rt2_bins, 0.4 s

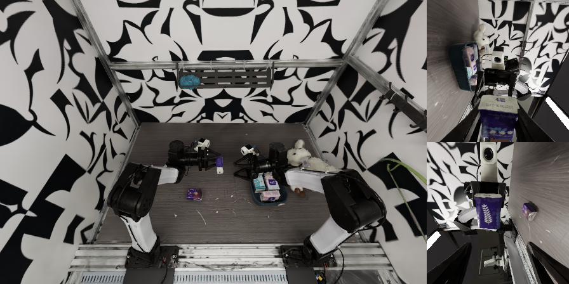R 297 -34 177, -9 99 -10, 1 -10 -100, 84. L 342 42 189, 2 -100 -1, 5 -1 100, 41. Camera -54 65 801, 63 0 -78, 0 -100 0

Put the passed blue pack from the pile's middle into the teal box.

0 131 135 129 137 139 118 7 128 128 128 128 127 128 166
